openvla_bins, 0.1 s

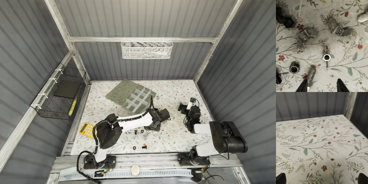R 393 99 907, 17 -54 82, 98 15 -11, 94. L 102 250 814, 7 45 89, 97 19 -17, 40. Camera 880, 0 -63 -77

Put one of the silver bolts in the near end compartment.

128 128 128 128 128 128 255 129 131 131 128 128 128 109
